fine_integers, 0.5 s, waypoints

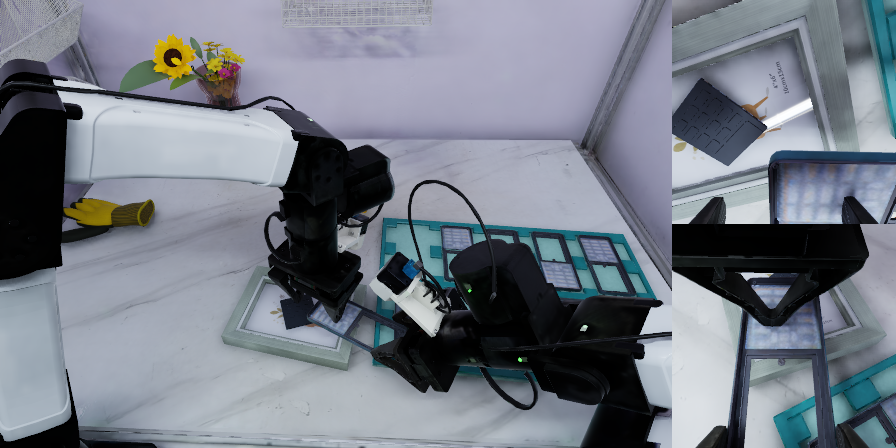R 153 -79 82, 39 68 -62, 87 -50 -1, 53. L 204 21 80, -4 0 -100, -50 -87 2, 60. Camera -148 -32 558, 73 5 -68, 5 -100 -2
15288,-7920,8170,-21589,-12402,-10336,5348,20379,2072,7990,30291,-8049,-648,6018

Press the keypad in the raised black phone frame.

15360,-7770,8397,-21461,-12341,-10505,4039,20695,2064,6996,30257,-8059,-292,5980
